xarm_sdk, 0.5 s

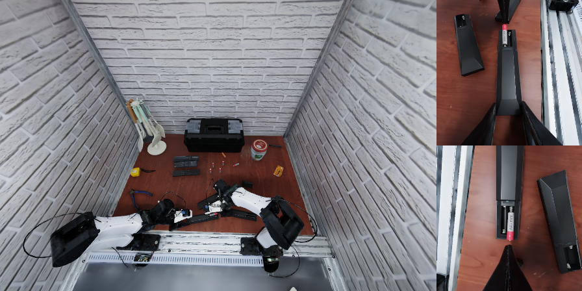R 150 -101 35, -10 28 -95, 97 24 -4, 0. L 109 81 14, 13 -70 -71, -98 -19 0, 40. Camera -112 -102 932, 63 2 -77, 3 -100 -1
right.set_servo_cartesian([149.7, -101.0, 34.7, -177.9, -17.5, 103.2])
right.set_gripper_position(0)
left.set_servo_cartesian([109.0, 80.6, 13.8, 179.9, -45.0, -79.1])
left.set_gripper_position(364)

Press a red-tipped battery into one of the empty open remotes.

right.set_servo_cartesian([146.6, -75.5, 32.9, -178.0, -17.4, 102.6])
left.set_servo_cartesian([108.9, 80.7, 13.7, 179.9, -45.1, -79.1])
left.set_gripper_position(269)
